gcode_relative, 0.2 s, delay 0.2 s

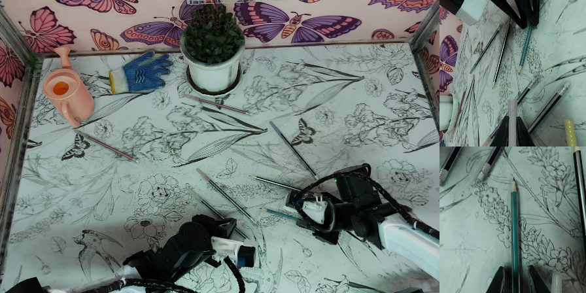R 226 -158 17, 19 53 -82, 94 -35 -1, 26. L 210 14 70, 53 -66 -53, -72 -1 -70, 8. Camera 21 38 893, 42 -1 -91, -5 -100 -1

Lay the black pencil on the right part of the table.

T1 G91 G1 X22.8 Y5.5 Z9.2 A0.4 B-0.1 C0.6 S25.8
T2 G91 G1 X0.2 Y0.0 Z-0.3 A0.0 B0.0 C0.0 S0.0
